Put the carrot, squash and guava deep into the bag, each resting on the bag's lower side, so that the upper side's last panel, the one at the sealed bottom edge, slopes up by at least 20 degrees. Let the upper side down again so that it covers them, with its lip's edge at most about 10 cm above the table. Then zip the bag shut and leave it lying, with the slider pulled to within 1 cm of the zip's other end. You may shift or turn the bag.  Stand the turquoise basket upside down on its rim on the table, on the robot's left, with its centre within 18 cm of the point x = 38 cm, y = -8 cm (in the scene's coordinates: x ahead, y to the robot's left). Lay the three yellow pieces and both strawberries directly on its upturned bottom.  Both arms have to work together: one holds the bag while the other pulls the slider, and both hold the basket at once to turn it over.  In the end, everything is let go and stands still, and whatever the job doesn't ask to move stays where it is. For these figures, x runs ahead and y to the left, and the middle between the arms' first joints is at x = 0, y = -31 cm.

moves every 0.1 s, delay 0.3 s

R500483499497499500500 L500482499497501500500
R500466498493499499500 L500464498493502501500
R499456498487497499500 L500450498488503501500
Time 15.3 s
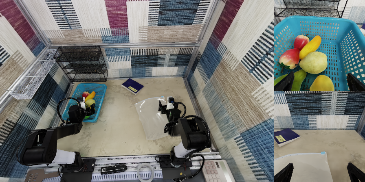C552 R555690375491515598600502509093 L405697372498542591600498504092

R498464497479496498500 L500447499483505502500
R497494493467495498500 L499466490473506503500
R497516489458495497500 L498484480466507503500
R492520482457495497500 L495490471463508503500
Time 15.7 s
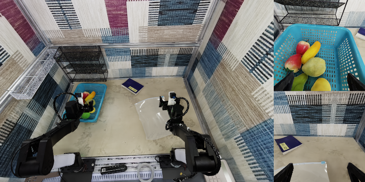C552 R554668377489512599599501511093 L405680374499544590600498502092

R487513477460495497500 L492492468463508503500
R481513473462495497500 L489494463463508503500
R477518470463495497500 L489494459464509503500
R476524469463496497500 L488492456465509502500
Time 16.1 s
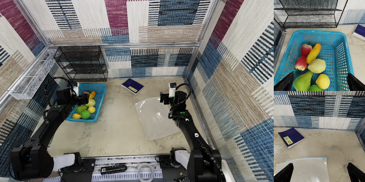C552 R553664377487539591599501514093 L403668373501562579600500499092

R480525469465497496500 L489492457467509501500
R488521474473499497500 L494497463473508500500
R490517475475500497500 L500505470480507499500
R490514476477501497500 L504509476486505499500
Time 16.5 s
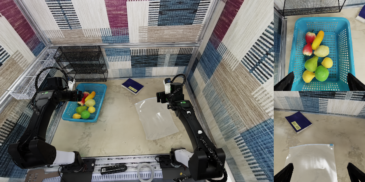C552 R543664371481567572597503522093 L397660366501583556600503494092

R487509480479500498500 L504507484491504499500
R492508483484501498500 L503503491495503499500
R496509484486501498500 L502501495497502499500
R497508485487501498500 L501500496498502499500
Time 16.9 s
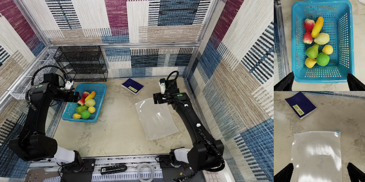C552 R539666367482579558597505524093 L397660360503590544599502490092

R495506487488501498500 L501500497
R494505488488501499500
R494505487488501498500
R494505487488501498500
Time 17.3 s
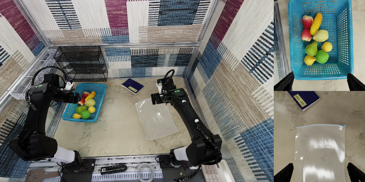C552 R537667364483585549597506524093 L397661358504591541599501488092

R496505488490501498500
R499505490492501499500
R502505492494501499500
R502504493495501499500
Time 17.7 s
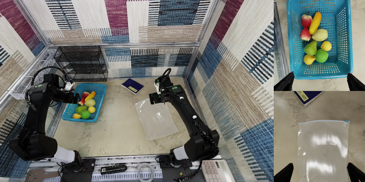C552 R534667362483589542597507525093 L397661358505591541599500487092

R502503495496501499500
R502503495497501499500
R501503496497501499500
R501502497
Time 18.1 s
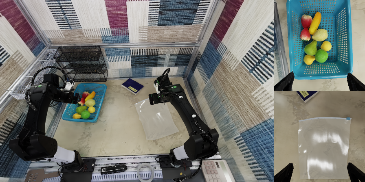C552 R534668361484591539597507524093 L397661358505591541599500487092

R500501498
hold
hold
hold
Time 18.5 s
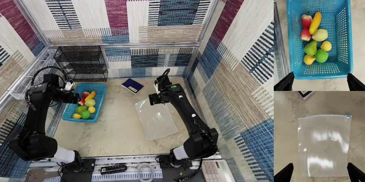C552 R534668360484592537597507523093 L397661358505591541599500487092

hold
R511510501500497499478
R523520502498493498478
R531529502497489497488
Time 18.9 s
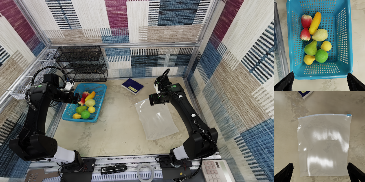C552 R534668360485592536597507523093 L397661358505591541599500487092

R524523501498490498500
R519523501499487499478
R520526502499485499478
R526533502497484499488
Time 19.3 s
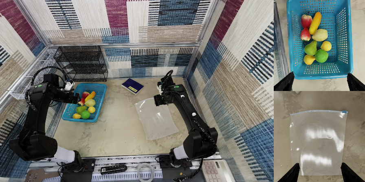C552 R543674360488594533597504525071 L397661358505591541599500487092

R520526502498488499500
R518526502498486499478
R520527501498485499478
R527533501497484499488
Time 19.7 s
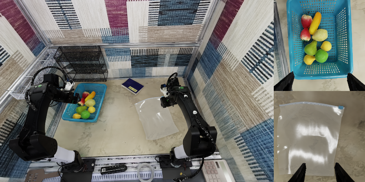C552 R552681361487595529594502534050 L397661358505591541599500487092

R521528500497488500500
R519528499497486500480
R520528499498485500480
R527533499497485500490
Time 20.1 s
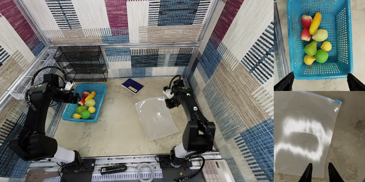C552 R559687362488596525591501542028 L397661358505591541599500487092

R520528497497488500500
R515531497498488501494
R514533497498489501495
R518540497498489501500
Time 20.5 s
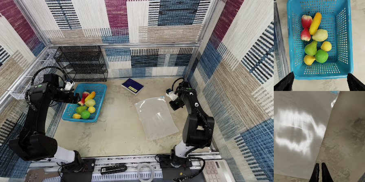C552 R569696363488597521586500551006 L397661358505591541599500487092

R513547496498492502500
R504549496499494502500
R492541495500495502500
R486533496501497503500
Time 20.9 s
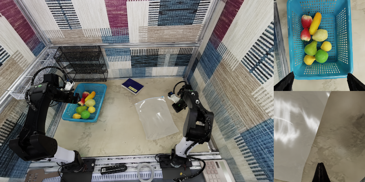C552 R574706363488598518582499558000 L397661358505591541599500487092

R479519489502497503500
R472511480501498503500
R469505472
R469497471
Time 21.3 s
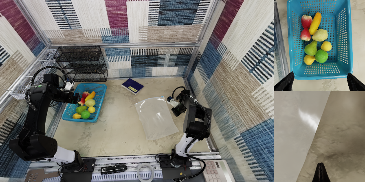C552 R573716362488598517580500560000 L397661358505591541599500487092

R471495472503501502500
R471498471
R472501469
R473501469
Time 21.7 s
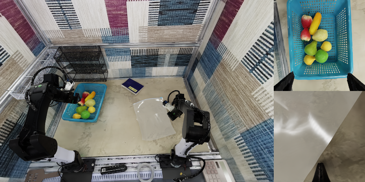C552 R563718354486598517578500562000 L397661358505591541599500487092

R489486487499504502500
R505470506498505502500
R512465518496508508500
R509468520493510514500
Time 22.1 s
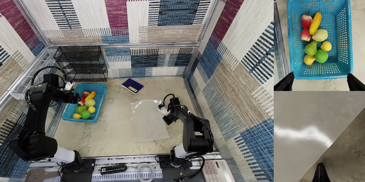C552 R555717346485597518577500563000 L397661358505591541599500487092

R501480511488510520514
R494485505485509524508
R491482507486510525513
R491478510487511526506
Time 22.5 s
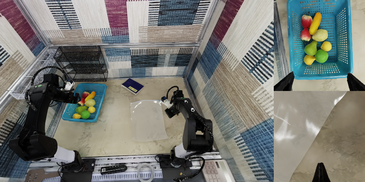C552 R559705357483596522583502556002 L397661358505591541599500487092

R490477511487511527516
R489477511487511528511
R489476510487512528516
R488475510487512528510
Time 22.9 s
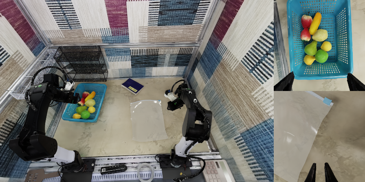C552 R560699365468593516586522546018 L397661358505591541599500487092

R489473511487512529516
R489473512487513529511
R489481503489509523506
R488488494491506518500
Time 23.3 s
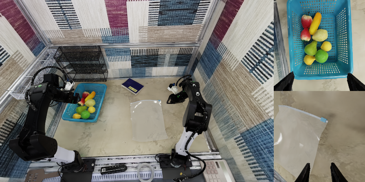C552 R561691375449585514584544533041 L397661358505591541599500487092

R488493489493503513500
R491495491494502510500
R493496493496502508500
R494497494496501508500
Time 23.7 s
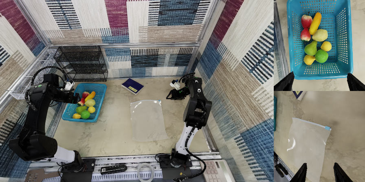C552 R560687377440579513579557524046 L397661358505591541599500487092

R495498495497501507500
R497499496498501505500
R498500498
R499500498
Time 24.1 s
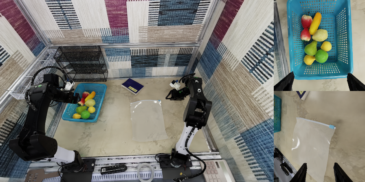C552 R558686376437576511577560521046 L397661358505591541599500487092

R499501498
R500502498
R500502498
hold
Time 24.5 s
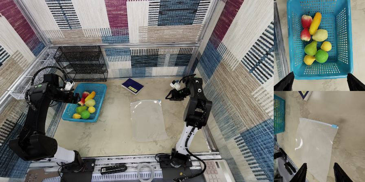C552 R558686376434574511575564520046 L397661358505591541599500487092

hold
hold
R501499501
R501499501
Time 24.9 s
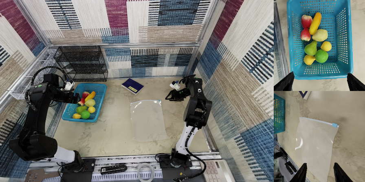C552 R558686375434574510574564519046 L397661358505591541599500487092

R499507510498502505500
R497515518495505511500
R496525523491507517500
R496532524489509520500
R496531519490510521500
R496525514492509519500
R496517511495508516500
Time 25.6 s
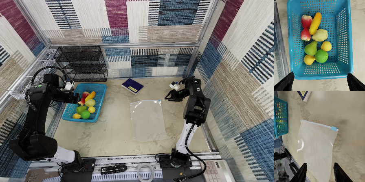C552 R557694379426567507567574511046 L397661358505591541599500487092

R496515508495506513500
R497515505496505511500
R497515503496504509500
R498515502496504508500
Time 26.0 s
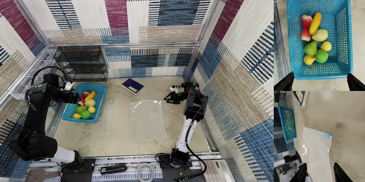C552 R556701382418556509557582501046 L397661358505591541599500487092

R498513502496503507500
R498513502496503506500
R499513501496503506500
R499513501496503506500
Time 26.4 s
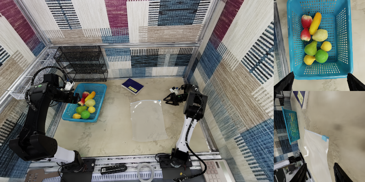C552 R556705383414550510550586498046 L397661358505591541599500487092

R499511500496502505500
R499509500496502504500
R498506500497501503500
R498505500497501503500
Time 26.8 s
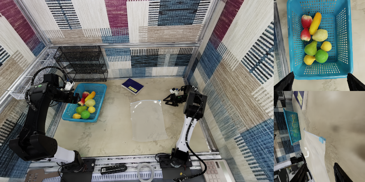C552 R556707383413548511548588496046 L397661358505591541599500487092

R498505500497501502500
R498505500497501502500
R499504500498501502500
R499503500
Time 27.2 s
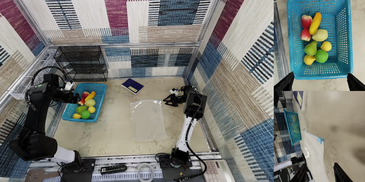C552 R556708383412547511547588495046 L397661358505591541599500487092

hold
hold
hold
hold
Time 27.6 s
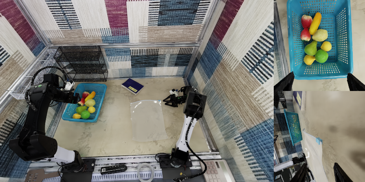C552 R556709383412546511545589493046 L397661358505591541599500487092

R493505500
R486510501
R481510502
R480505505
R481500508503499499500
